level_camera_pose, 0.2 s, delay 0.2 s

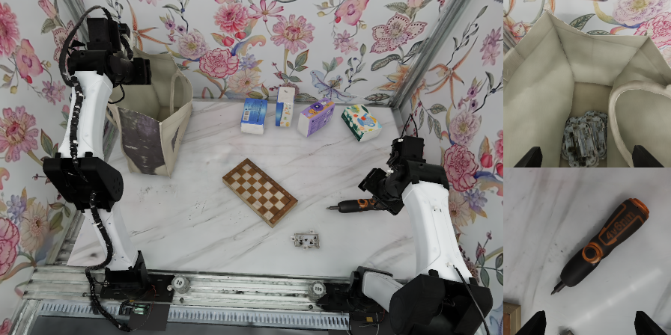R 347 700 375, 8 94 34, 74 17 -64, 68. L -330 538 682, -3 68 74, 100 0 3, 68. Camera 859, 0 83 55, 100 0 0
R587675344508594534574517436068 L418634421497568574600500503068

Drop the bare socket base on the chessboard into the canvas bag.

R587675344508594534574517435069 L417634420497568573600501503069
